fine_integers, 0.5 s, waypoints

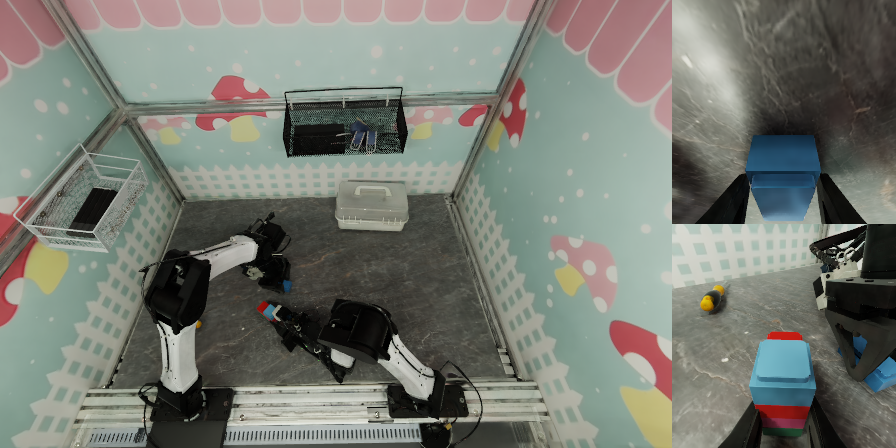R 216 106 37, 55 80 -22, 82 -57 0, 31. L 341 103 18, -4 -24 -97, 97 -25 2, 48. Camera -100 -79 898, 62 0 -79, -1 -100 -1
21647,10633,3735,-18438,-9731,-14775,3080,34055,10299,1821,23461,18167,-2693,4761

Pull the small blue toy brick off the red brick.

21647,10633,3735,-18449,-9736,-14768,0,30619,10828,10836,24619,16824,-2879,4764
